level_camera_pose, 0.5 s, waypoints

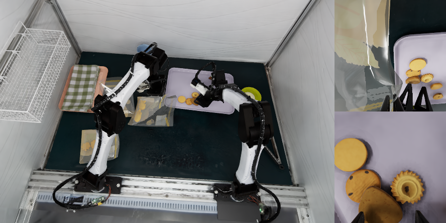R 188 927 568, -42 84 34, 62 0 79, 51. L -9 820 521, 29 96 -2, 20 -4 98, 4. Camera 961, 2 88 47, 100 -2 0
R547732392458584534562500579051 L498705380529596498520496598004

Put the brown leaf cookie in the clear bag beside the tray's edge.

R546736390458585532562501579041 L496705381527596499517496598000
